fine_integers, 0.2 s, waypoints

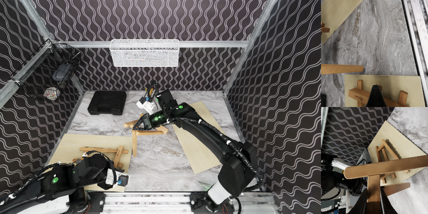R 260 43 261, -12 88 -46, 53 -33 -78, 18. L 107 113 141, 32 -56 -77, -88 12 -45, 0. Camera -56 -62 800, 63 0 -78, 0 -100 0
26041,4302,26092,-19502,-6495,-2258,1816,10701,11277,14087,17374,-22810,10350,0

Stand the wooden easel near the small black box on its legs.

28825,2314,22773,-18794,-5877,-1115,512,10704,11275,14031,17440,-22854,10322,0
